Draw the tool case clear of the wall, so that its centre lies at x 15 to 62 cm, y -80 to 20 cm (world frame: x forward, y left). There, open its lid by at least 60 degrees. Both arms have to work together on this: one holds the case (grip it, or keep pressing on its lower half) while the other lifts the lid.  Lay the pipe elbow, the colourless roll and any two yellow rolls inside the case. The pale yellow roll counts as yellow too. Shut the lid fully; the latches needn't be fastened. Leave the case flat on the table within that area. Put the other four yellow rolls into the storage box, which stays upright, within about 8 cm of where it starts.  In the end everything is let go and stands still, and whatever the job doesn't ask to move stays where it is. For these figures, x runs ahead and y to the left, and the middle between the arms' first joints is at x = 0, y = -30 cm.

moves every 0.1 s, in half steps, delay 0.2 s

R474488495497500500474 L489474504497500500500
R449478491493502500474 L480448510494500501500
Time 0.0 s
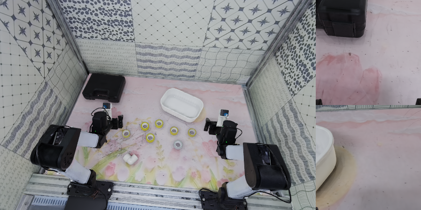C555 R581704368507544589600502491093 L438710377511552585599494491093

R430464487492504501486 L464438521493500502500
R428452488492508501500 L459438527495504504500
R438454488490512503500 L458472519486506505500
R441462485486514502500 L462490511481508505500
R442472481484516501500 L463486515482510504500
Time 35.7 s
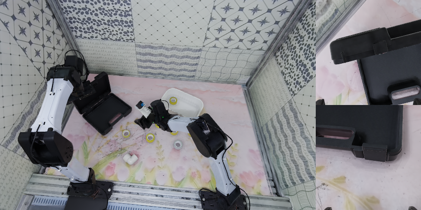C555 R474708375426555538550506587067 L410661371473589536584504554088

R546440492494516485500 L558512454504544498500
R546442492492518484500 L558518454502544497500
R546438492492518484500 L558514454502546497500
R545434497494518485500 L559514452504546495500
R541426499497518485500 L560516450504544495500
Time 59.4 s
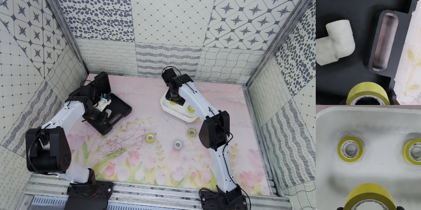C555 R528693394515592536590503456046 L425700367514595527588501452042

R498620506475494503490 L479574514498518496490
R492622501472494507490 L488580509498514496490
R492606494478494509490 L500574493501510496490
R493592490485494506490 L504570478499506494490
R494566488489494504490 L503552480499504494490
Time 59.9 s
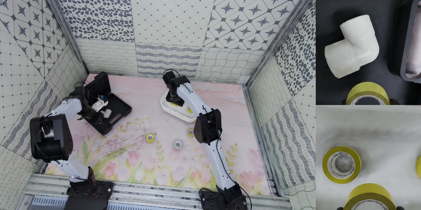C555 R530709398515595526590498456046 L420711370516596525583501444042

R490536497495494506490 L500532490
R486508512504494508514 L498520499501502496514
R488506509502494507511 L499520494498502496511
R489506504501494506508 L500520490496502495508
R492508501499494504500 L500520490495502496500
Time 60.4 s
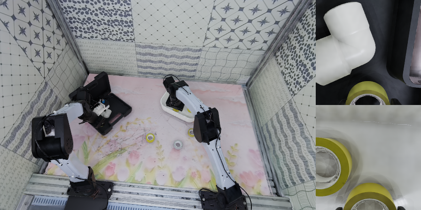C555 R530717396515596522590496456057 L420714368516595526583501444053

R494506501 L501520488495502496500
R496504499 L503518490
R497464500506498499500 L503466492
R500428500511500496500 L502414497
R502398501516500492500 L520400493
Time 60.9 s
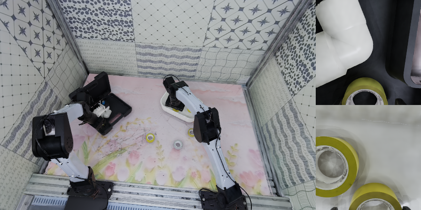C555 R529718396513597522591498459056 L420717367518595523582498443053

R506384502517502491500 L538400486504498501500
R503400502517502491500 L546432472
R507420478510502490500 L561458463496496499500
R515436454506504489500 L563470463496492502500
R523456437502506491510 L569472459498492503515
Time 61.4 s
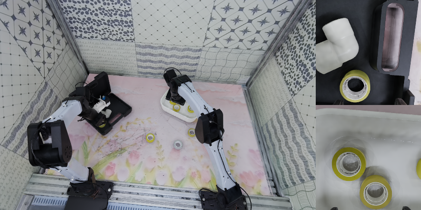C555 R529700398513594533591502459056 L426703366520595525581498441053

R522470434502508494510 L568472456499490504515
R519482442502508497506 L563472460499488504508
R514490448504508498500 L562474462499486504500
R513492450503508500500 L562474462499486504500
R513490447504510501500 L563474460500486507500
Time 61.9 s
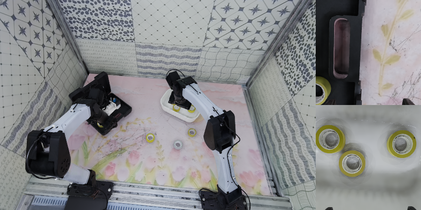C555 R534694383516594529591497458065 L442700359521595524580497441067

R513488447504510501500 L562474462501484506500
R512488444504510501500 L561474463501484506500
R511488446502508501500 L557472465504482505500
R512492444502508501500 L557468468504484505500
R514494442502508501500 L559464472506484505500
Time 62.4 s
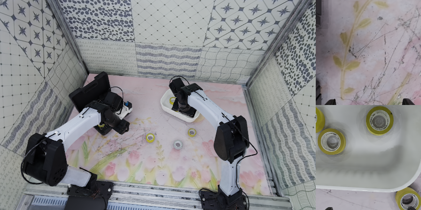C555 R538692370517595528589498455065 L458698350520596521581496441067

R513496440499508502500 L561458476508484503500
R513494440499508502500 L563458480508482503500
R512494441499508502500 L560462480508482503500
R507498458499508502500 L537472491506484505500
R506500462499508502500 L530478490505484506500
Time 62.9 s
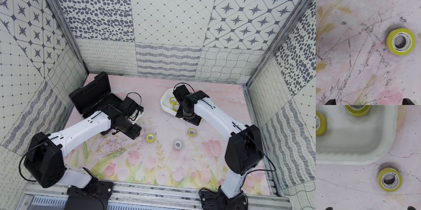C555 R542690358517595527588498453065 L473693343520596522582496442067

R505504464497508500500 L528478493505486506500
R507506460496506499500 L534476491506488505500
R503502470496504499500 L528478493508490503500
R504506475496504499500 L518484499508490503500
R505514476496504499500 L515488504508490503500
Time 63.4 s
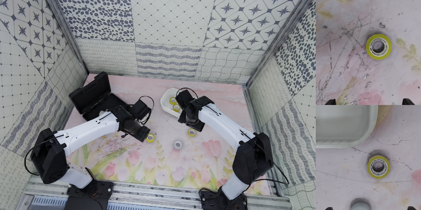C555 R544689352516595527587499451065 L481692340518596522583496445067

R505518476494504498500 L515492507508492503500
R503516482 L517490508508492503500
R501512488 L518490509510494503500
R502512487 L521486509510494503500
R502512487 L521488509512494501500
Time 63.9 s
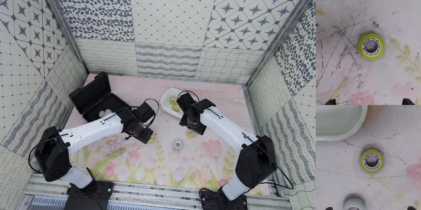C555 R545691348516596525587498450065 L484693338517596521584497447067

R500508493 L516484512510494500500
R498506496 L509484514510494500500
R497504498 L506482515510494500500
R497504498 L506482515512494501500
R498506496 L506482515512494501500
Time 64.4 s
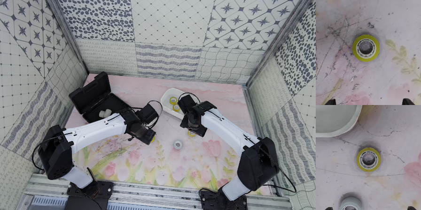C555 R546692347516596525587499450065 L486694337516597521585497447067

R498506496 L506480515512496501500
R498506496 L504484511510496500500
R498504499 L500490507504498501500
L498496503
R503504500
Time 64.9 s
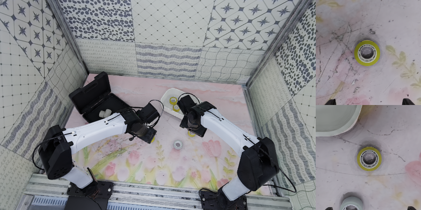C555 R545692347516596525586499449065 L487692339515596525586500448067

R503504500
hold
hold
hold
hold
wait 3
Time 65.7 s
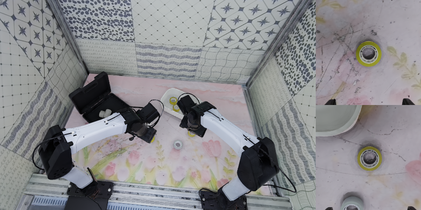C555 R545692347516596525586499449065 L486692339515596525586500449067

hold
hold
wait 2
R497522520500502500500 L518520513
R497544540 L533540530
R496542542 L534542531
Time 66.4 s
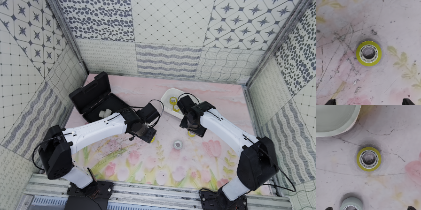C555 R545693347517596524586498449065 L486692339515596525586500449067

R501548541 L530556530
R507552540508502503500 L524560528
R512568537506502505500 L521574529504500495500
R513580535505500504500 L513594522
R510570530506498505500 L507590518
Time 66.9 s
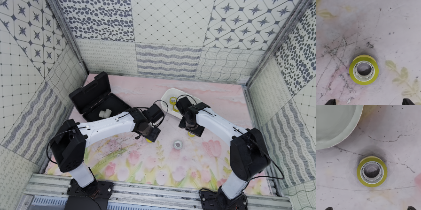C555 R547705352519596521585495447065 L492702344515596525586500449067

R505558529508498506500 L505578516
R504544521510498507500 L502560511504502495500
R505536514510498507500 L496552505
R500520510508498506500 L494536501
R495506514508498506500 L496526502
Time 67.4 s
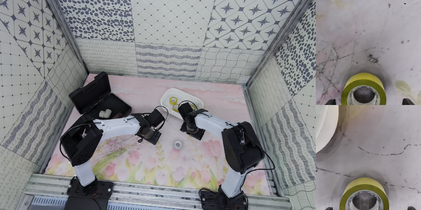C555 R551718352520596521584494447065 L492715346514596525586500448067

R491496518508498506490 L498518503501500498489
R493496515505498506490 L496518499500500500489
R494498511504498505494 L492518497499500502494
R496498509 L489520494
R495498506 L491518496
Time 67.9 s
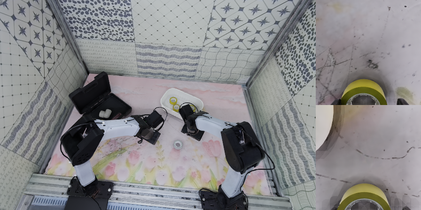C555 R551719353519595523585496447056 L493716347517595527586500448057

R496498505 L494510498
R496498502500498503475 L499502502500500500476
R497498500500500500475 L500500500500500500476
R500498500500500500487 L500500500500500500486
R500498500500500500487 L498500499500500500486
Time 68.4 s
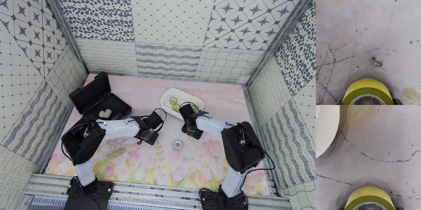C555 R550719354517596524585498448045 L492719346515595526586500448047

R500498500500500500487 L498500499500500500486
R500462500 L498464499
R500426500 L498428499
R498390503 L500392500
R498368503 L505364504
R501402498 L503392500
R505448486 L494436491
R510486480492500497490 L487476485496500505490
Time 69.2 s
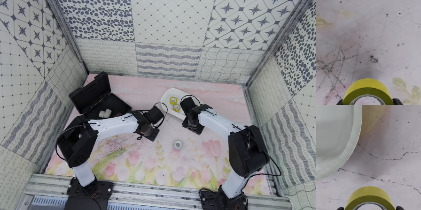C555 R549703357516595527585501448045 L493704348517595527586499448047

R507492485495500496490 L491486488
R503492492 L499482494
R501490496 L502480497
R503490500 L503480502
R502490501 L505480504
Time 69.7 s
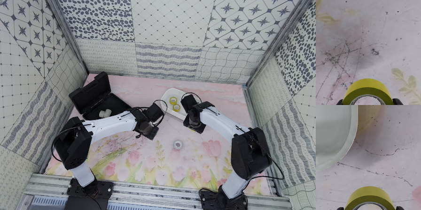C555 R550702354517596523585497448045 L491703346514596524586501448047

R500490503 L505484504
R499490504 L504488501
R501494506 L502494501
R501496506
R502498504
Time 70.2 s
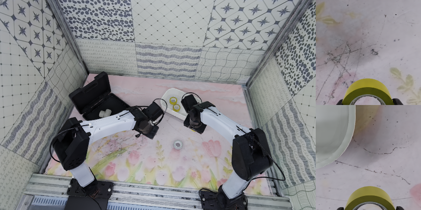C555 R550701354517596523585497448045 L491701347515596525586500449047

R500498503
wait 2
R497490520499500502490 L480500523500498500490
R492480537 L459502544500496500490
R490478546 L448502556500494500490
R493496542490498500490 L439500567500494500490
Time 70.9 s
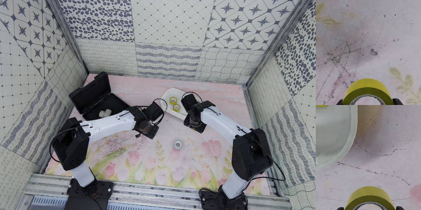C555 R549697357516595527585500447045 L490701348514596526586501449047

R495510534484496498490 L444500563500498497490
R494512531481496498490 L450500560500500497490
R490514533483496499490 L450502562500500497490
R491516536482496501490 L449506564498500499490
R490522533482494501490 L453510562497500498490
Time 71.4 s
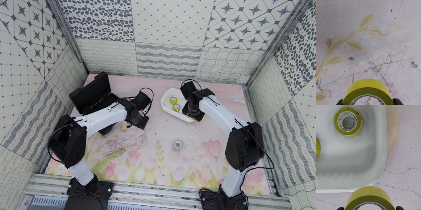C555 R548691369516595528585501447045 L476699361512595528590502457047

R489530534482494501490 L448518561496500499490
R489536534482494501490 L447524560493500500490
R489540534482494501490 L449524557493500500490
R489548534483496502490 L447522560493500500490
R489556534483496502490 L445522559493500500490
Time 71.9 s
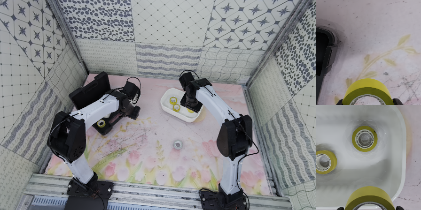C555 R546690380515595526585501447045 L465698375511595531593502462047

R487560533483496502490 L446522554493502500490
R488572529483496502490 L446524554493500500490
R490582520483496502490 L445526556490500500490
R490584513484496501490 L448526556491500498490
R491590506486496502490 L449538557491500498490
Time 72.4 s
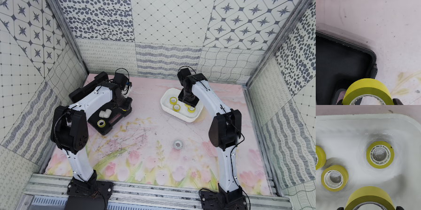C555 R544696388514596523585500448045 L454697387509594532594502466047

R492592504490496503490 L450550555490500497490
R493588500495496504490 L460554550490502497490
R495590494493496502490 L475578529490502497490
R496578495495496504490 L490596510491504498490
R494562498496498505490 L502598501492506497490
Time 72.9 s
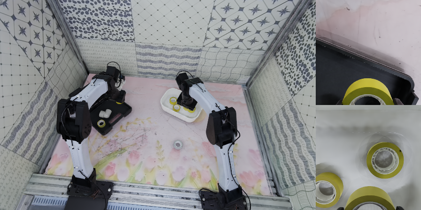C555 R544706389515597520586497448045 L445700398508595531595502470047

R496556495496498505490 L500598490492504497490
R498554489495498504490 L498588483495504496490
R498548489495498504490 L498566486498504496490
R497534490495498504490 L499544494
R496530492495498504514 L501524506501504496514
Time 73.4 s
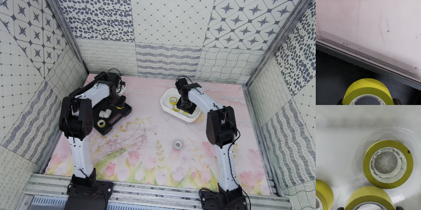C555 R544714388515597520586497448045 L444714396507596528595502469047

R497530490495498504511 L500522503499502494511
R498530489493498502508 L500524500496502495508
R498528489493498502500 L500524497495502496500
R497522490495498504500 L496524495
R498518493 L495524494
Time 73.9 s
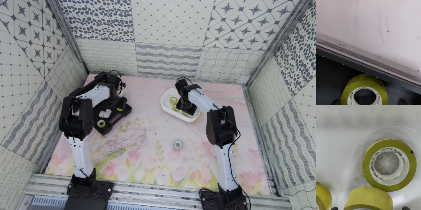C555 R544715388514597520586498449056 L445714398509595530595501469058

R499478494 L499474492
R498434499 L502420491
R500408500 L525406477
R500396500 L546406462503502500500
R504406491 L558424441
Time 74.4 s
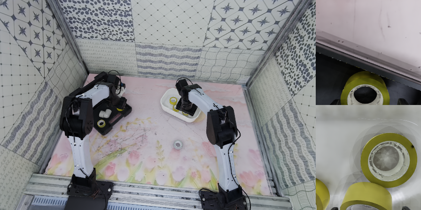C555 R544711388512597519586499449056 L444712397509596527595500468058

R519420475497498498500 L570442430
R533432463498496496500 L566458430
R543436457501494496500 L562466432500496503500
R550446455506494495500 L558466436502496504510
R553456457509492494500 L560462438505494504510
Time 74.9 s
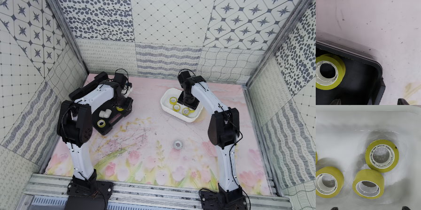C555 R547699386513597519587499450056 L458704386512596525593498464058

R555468461512490494500 L559460439506494502506
R555470471516490495500 L557460438506492502500
R555470477519490495500 L556460440505492504500
R553468480522488494500 L553462440505492504500
R552468482522488494500 L554464438505492504500
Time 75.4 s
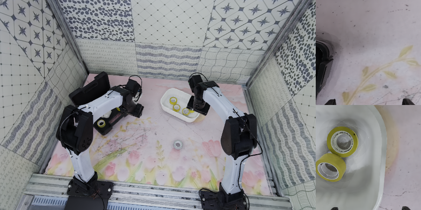C555 R558696375513597521589498454056 L472701374513596525592498462067

R553468480522488494500 L553464437505492504500
R553470480520490493500 L550464438505492504500
R554470478520488493500 L550464438505492504500
R553470480520488493500 L550462440506492502500
R551472479519488495500 L551458443506492502500
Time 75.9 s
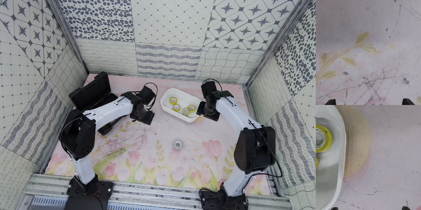C555 R569694367514595529591499459056 L486700362512596524592498460067

R550472478519488495500 L554454446509490502500
R548474476519486495500 L557450448510490500500
R548474476518486496500 L556454450510490500500
R547474478518486496500 L554460448506492502500
R547476478518486496500 L554468448506492505500
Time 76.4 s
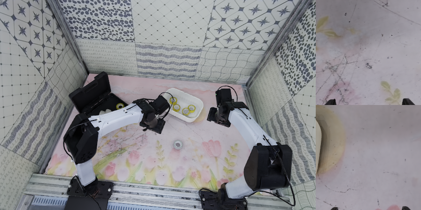C555 R581692359515592537593499463056 L500696349513596525591498459067

R544478475518484496500 L554476448505492506500
R545478474518484496500 L552480444505492506500
R544476478518484496500 L548478446505492506500
R539476482516484495500 L542476454505490506500
R524478491514486495500 L530478467506490505500
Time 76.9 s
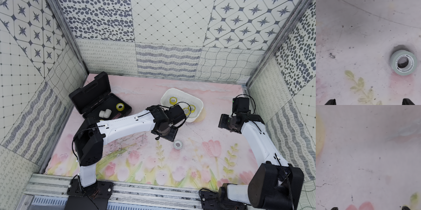C555 R592690351516589544594500467056 L514693338514596525591498458067

R520482493514486495500 L521488476505492506500
R518484493512488497500 L515494481505492506500
R520484493512490497500 L516496482506494505500
R515482497511490498500 L515494484506494505500
R510482500511490498500 L512492487508496506500
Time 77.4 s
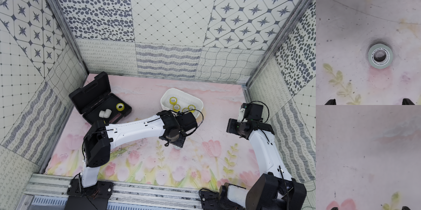C555 R599689346515587548596499471056 L521692332513596524591498459067

R507484500511492498500 L512488491509496504500
R507486500511492498500 L509490492509496504500
R509486502510494497500 L507490490508496503500
R509484502510494497500 L509490492508496503500
R505484504508494499500 L505488494508496503500
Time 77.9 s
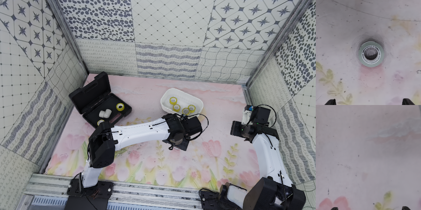C555 R601688344514585550597499474056 L524693329513596525591498459067

R501486506508496499500 L501488498508496503500
R497486508508496499500 L497488500506496505500
R497488508507496500500 L496488502506496505500
R497488508508498499500 L496488502506498505500
R498488509508498499500 L494488501506498505500
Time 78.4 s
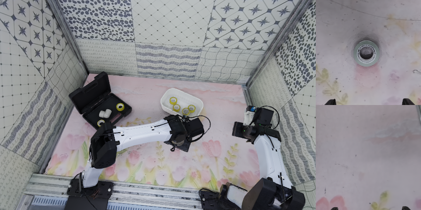C555 R602688344514585551597499476056 L526693329513596525592498460067

R498488509506498499500 L496490499508498503500
R500492507 L496494499506498502500
R499494504 L497496500
R499496504 L496498502
R500496503
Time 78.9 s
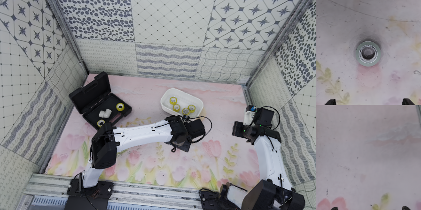C555 R602687344513584553597500477056 L525692329511595528592501461067

R502496504
R503496502
R500496503
R500496503
R500496503
R503496502
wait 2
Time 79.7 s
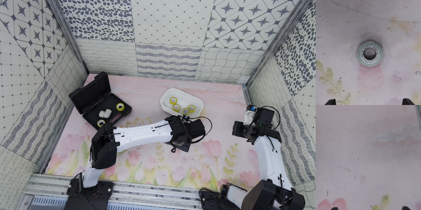C555 R602686345513583554597500477056 L525692329511595528592501461067

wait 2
L503496500
L502496501
L500496500
L500496500
L500496500
L517518511
L533540523
L534542521
L533566523498502503500
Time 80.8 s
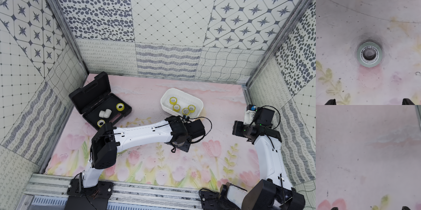C555 R602686345513583554597499477056 L526693329512595529592500461067

L525582524
L522592527
L518604526
L510604520496504502500
L505598516496504502500
